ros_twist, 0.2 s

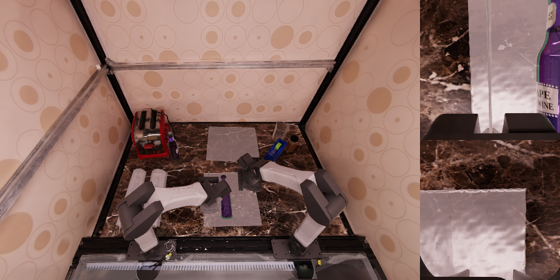R 250 -133 15, 25 2 -97, -1 -100 -2, 59. L 150 63 16, 27 -1 -96, 0 -100 1, 3. Camera -125 62 876, 64 -1 -77, -1 -100 0

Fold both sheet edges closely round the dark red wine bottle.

right_twist: {linear: {x: 0.003, y: -0.001, z: -0.001}, angular: {x: -0.01, y: 0.00, z: -0.01}}
right_gripper: {position: 0.064}
left_twist: {linear: {x: 0.000, y: 0.000, z: 0.000}, angular: {x: 0.00, y: 0.00, z: 0.00}}
left_gripper: {position: 0.000}
